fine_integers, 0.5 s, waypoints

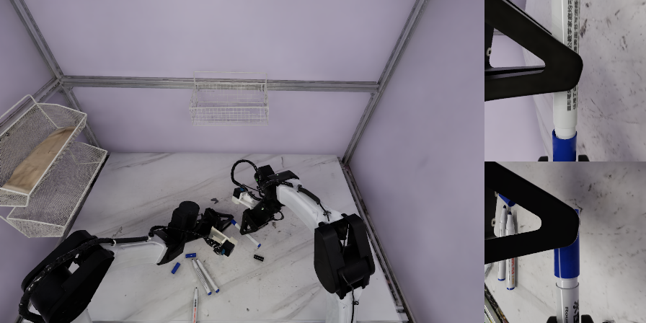R 327 -80 102, -18 52 -83, 60 -61 -51, 12. L 364 -26 97, 49 -77 -42, -32 29 -90, 13. Camera -43 -49 823, 68 -3 -73, -1 -100 2
32685,-7967,10154,-23975,-8857,-234,1172,36448,-2641,9738,-8162,23227,-15298,1253

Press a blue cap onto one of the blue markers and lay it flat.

32894,-7679,10168,-23901,-9054,-457,0,35336,-3880,9854,-7772,23510,-15509,0
